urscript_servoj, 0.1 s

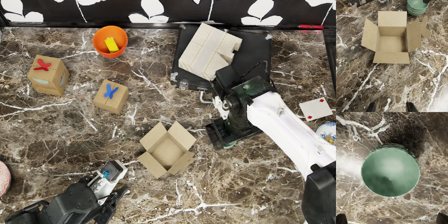R joints 27 104 82 -69 0 4, 295 -156 97, -1 -1 -100, 37 -93 1, 91. L joints -55 35 32 -37 -10 -7, 155 128 158, 55 -52 -65, -69 -72 0, 30. Camera -1 -3 939, 40 2 -92, 1 -100 -2
servoj([0.4636, 1.8065, 1.4309, -1.2038, 0.0030, 0.0740]) # right
rq_move(4) # right
servoj([-0.9676, 0.6120, 0.5499, -0.6476, -0.1690, -0.1231]) # left
rq_move(173) # left

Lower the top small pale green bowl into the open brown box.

servoj([0.4597, 1.8515, 1.4609, -1.1939, -0.0075, 0.0708]) # right
rq_move(3) # right
rq_move(171) # left
